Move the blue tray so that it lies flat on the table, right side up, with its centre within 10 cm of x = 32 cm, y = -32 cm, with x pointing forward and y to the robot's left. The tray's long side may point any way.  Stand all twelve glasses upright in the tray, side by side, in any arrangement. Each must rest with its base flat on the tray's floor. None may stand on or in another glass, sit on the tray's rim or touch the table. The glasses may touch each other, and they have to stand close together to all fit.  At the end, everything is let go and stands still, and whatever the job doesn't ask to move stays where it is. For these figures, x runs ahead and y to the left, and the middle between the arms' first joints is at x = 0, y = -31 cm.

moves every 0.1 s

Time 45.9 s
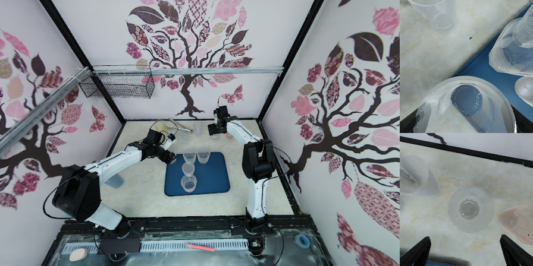C551 R525668397486583554597500524089 L453674354536584541577498436083

R507502508 L507498495
R508501509 L507499496
R508499507 L505499496
R507498506 L502498498
R507496505 L500498498
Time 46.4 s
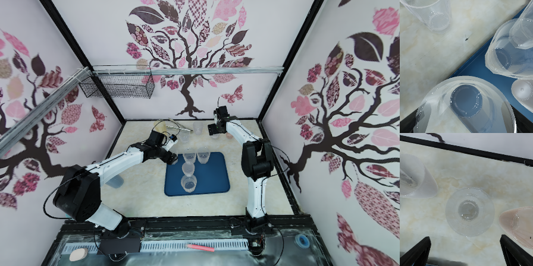C551 R526670398487583554597500524089 L455675353536584541577498436083

R506496505 L500497498
R506496505 L500498498
R506496505 L500498498
R506497503 L500497498
R505500501 L500495499
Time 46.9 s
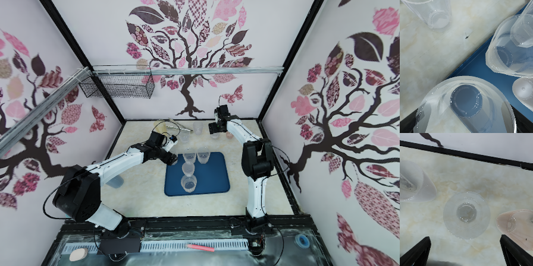C551 R527668399487582555597500523089 L455676353535584541577499437083

R503502499 L501494500
R500502498 L501496501
hold
hold
hold
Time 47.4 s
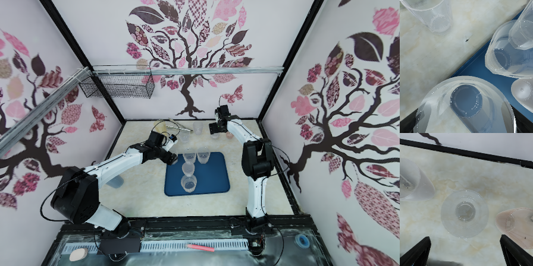C551 R528669399488583555597500522089 L455674353536583543577500437083

hold
L503509503
L506518506
L508522507
L508527506
L505523505
L504517505
